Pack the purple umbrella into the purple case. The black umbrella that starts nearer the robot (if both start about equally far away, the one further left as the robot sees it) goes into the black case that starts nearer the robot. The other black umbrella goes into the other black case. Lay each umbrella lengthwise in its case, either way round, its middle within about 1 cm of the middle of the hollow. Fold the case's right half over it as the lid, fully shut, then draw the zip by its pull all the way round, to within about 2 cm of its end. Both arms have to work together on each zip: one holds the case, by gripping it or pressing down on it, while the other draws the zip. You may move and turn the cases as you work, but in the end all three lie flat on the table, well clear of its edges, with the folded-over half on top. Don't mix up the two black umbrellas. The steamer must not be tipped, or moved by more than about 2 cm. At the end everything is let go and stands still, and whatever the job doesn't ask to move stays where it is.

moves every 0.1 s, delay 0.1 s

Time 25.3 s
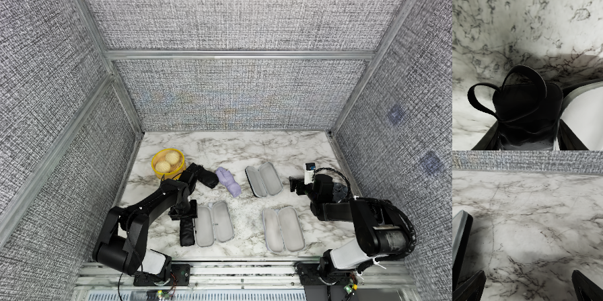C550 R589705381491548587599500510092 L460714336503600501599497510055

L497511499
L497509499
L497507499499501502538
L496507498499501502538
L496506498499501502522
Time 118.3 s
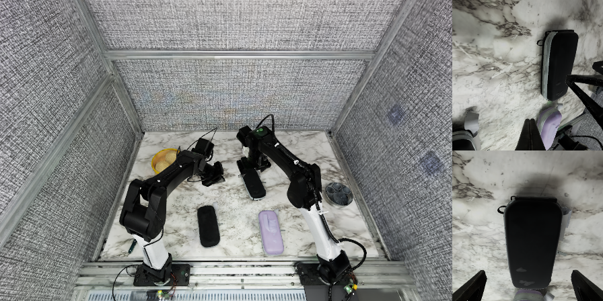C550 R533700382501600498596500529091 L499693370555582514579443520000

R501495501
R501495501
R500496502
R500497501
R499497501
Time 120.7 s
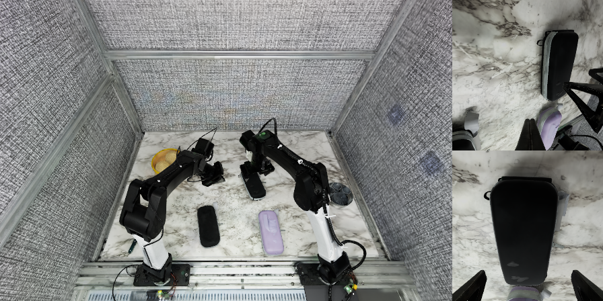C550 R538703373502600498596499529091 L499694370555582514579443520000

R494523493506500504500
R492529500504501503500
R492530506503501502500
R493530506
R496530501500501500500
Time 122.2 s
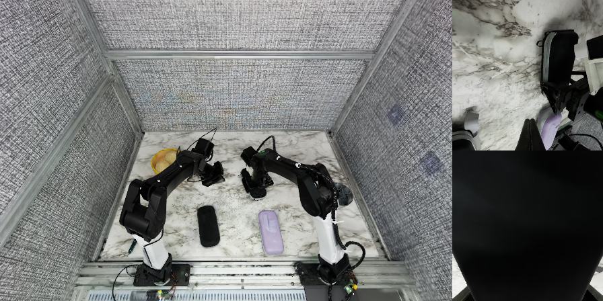C550 R538718370501600500596499530083 L499694370555582514579443520000

R500503500499501500492
R500503500499501500492
R500503500499501500492
R500503500
R500503500
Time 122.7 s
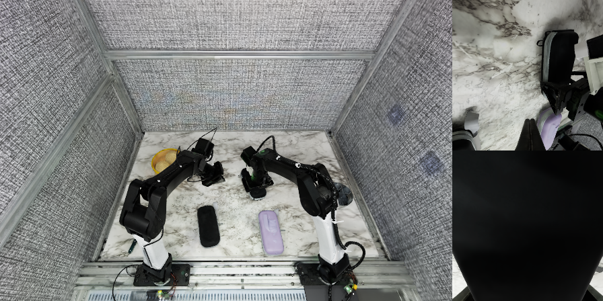C550 R537718370501600499596499529083 L499694370555582514579443520000

R501503500
R501503500
R501503500
R500502500
R501503499
R501503499
R501503499
R501502499
R501502499
R501502499
R501489499500513500490
R502475498500526501490
R503475497500536501490
R504475496501541501490
R503476497502543502490
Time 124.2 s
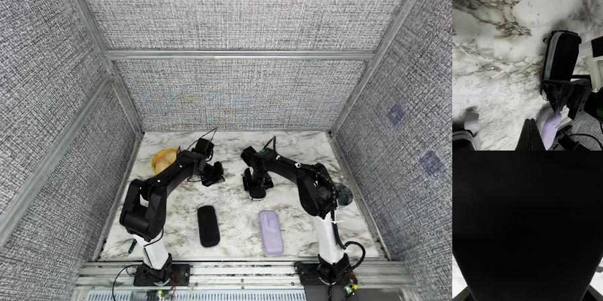C550 R538718369502600497600498502083 L499694370555582514579443520000

R504476497503544502490
R506476497503545502490
R508476496503545501490
R510476496503545501490
R511476497503545501490
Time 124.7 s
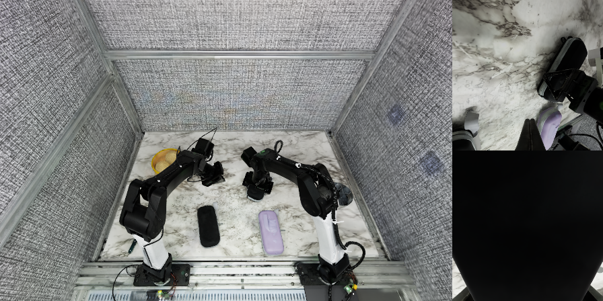C550 R538718368501600496585497447082 L499694370555582514579443520000

R513475499503545501490
R514475501503544501490
R516475502504542501490
R516475502504541500490
R515475504505537501490
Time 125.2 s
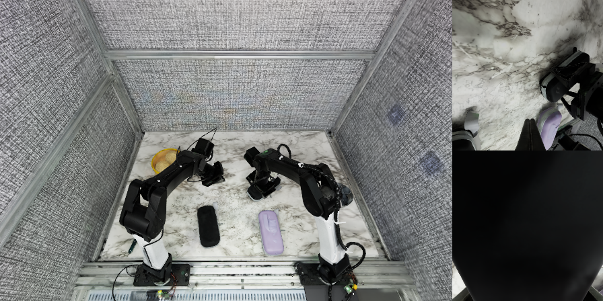C550 R542718368500600496553496415082 L499694370555582514579443520000

R514475508506533501490
R512479507506524501490
R511483506506517501490
R509487504505510500490
R508492503505506500490
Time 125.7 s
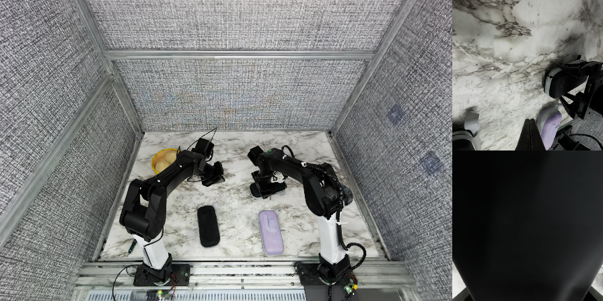C550 R544718370498600498527498404082 L499694370555582514579443520000

R509496500503504499490
R510500498502503498490
R510500498501502498490
R510500498501502497490
R510500498501501497490
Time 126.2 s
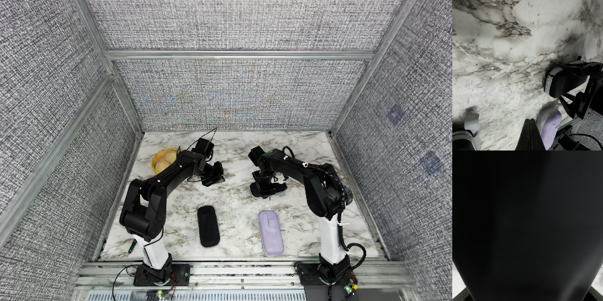C550 R544718370497600499524500403082 L499694370555582514579443520000

R510500498501501497490
R510499498501501497514
R510500498501501497510
R510499498501501497508
R506493502
R503491501
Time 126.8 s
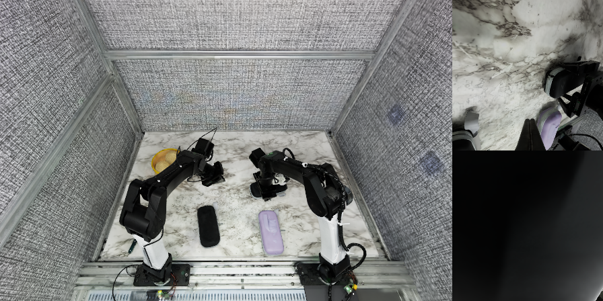C550 R546720370500600499523499403091 L499694370555582514579443520000

R501491501
R503482496499500499500
R505473492497500498500
R505465490496499499500
R505460490497499499500
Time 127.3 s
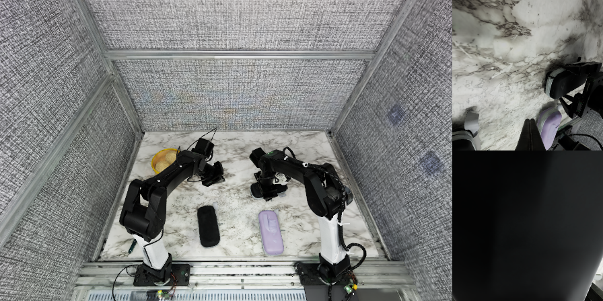C550 R547718369502600496523496403091 L499694370555582514579443520000

R504454495499496501500
R503451501501494502500
R517456507502496503500
R531463511502499503500
R534474508
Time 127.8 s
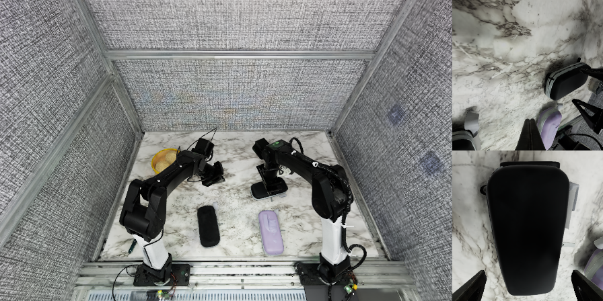C550 R552704371501600498523498403091 L499694370555582514579443520000

R526480507501500502500
R509485503502498502500
R498486501502496502500
R494487501503496503500
R494487501503497503500
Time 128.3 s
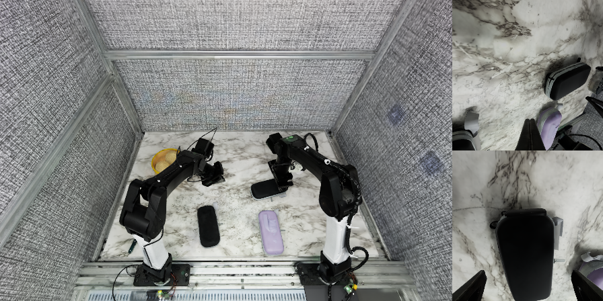C550 R561702373502600496520496402091 L499694370555582514579443520000

R494487501503497503500
R494487501503497503500
R494489501502498502500
R495493500
R496498499
